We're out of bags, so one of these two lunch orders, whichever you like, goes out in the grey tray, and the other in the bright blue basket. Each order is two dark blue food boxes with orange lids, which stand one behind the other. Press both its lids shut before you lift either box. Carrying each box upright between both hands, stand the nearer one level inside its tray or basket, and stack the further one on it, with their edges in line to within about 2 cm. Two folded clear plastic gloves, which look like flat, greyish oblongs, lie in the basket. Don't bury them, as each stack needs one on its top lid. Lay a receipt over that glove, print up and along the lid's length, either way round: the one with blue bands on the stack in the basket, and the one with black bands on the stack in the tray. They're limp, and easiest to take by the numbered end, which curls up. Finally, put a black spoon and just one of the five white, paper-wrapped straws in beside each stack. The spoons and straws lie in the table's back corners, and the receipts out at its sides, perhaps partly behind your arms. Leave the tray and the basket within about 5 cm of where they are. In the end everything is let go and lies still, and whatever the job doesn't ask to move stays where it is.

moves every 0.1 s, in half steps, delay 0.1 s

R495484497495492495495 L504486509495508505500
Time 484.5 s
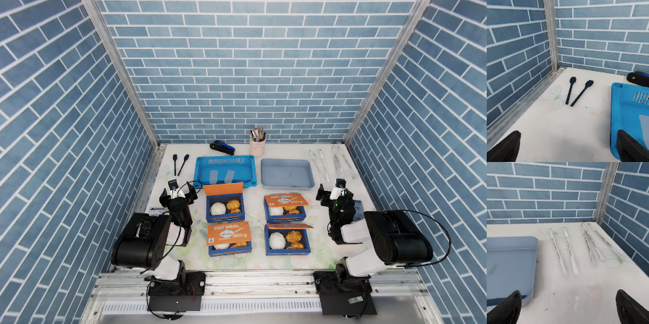C550 R598688371522519596597491479090 L422684369462513592592502538090

R487468495490482491495 L507470520489516510500
R473458491487468486491 L518460525484528514489
R463462490482460481493 L529456530483538516489
R453486490474452479489 L543478526475546518488
R446502486469448477492 L548496521470550521493
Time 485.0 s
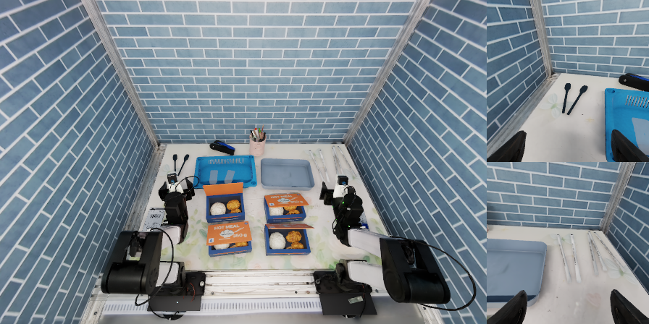C550 R594679369509520597599484494076 L424676372473515595596509526077

R444506483469448477489 L551498517470552521490
R441502481473446478493 L552494516472552522493
R442498479474446481489 L555488512474552520490
R442496477476444481492 L555486510477554519493
R443492475478444482489 L554484508477554519489
